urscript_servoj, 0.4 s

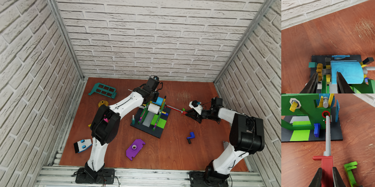R joints -12 104 57 -25 -55 -68, 370 -242 86, 34 77 -55, 91 -41 -1, 19. L joints -36 117 97 -27 -8 -8, 463 -1 163, 62 -29 -73, -41 -91 1, 32. Camera -111 93 905, 61 -2 -79, 2 -100 4
servoj([-0.2067, 1.8071, 1.0001, -0.4434, -0.9665, -1.1902]) # right
rq_move(202) # right
servoj([-0.6219, 2.0384, 1.6955, -0.4756, -0.1347, -0.1438]) # left
rq_move(168) # left

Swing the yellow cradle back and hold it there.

rq_move(236) # right
servoj([-0.6291, 2.0563, 1.7151, -0.4659, -0.1653, -0.1613]) # left
rq_move(169) # left
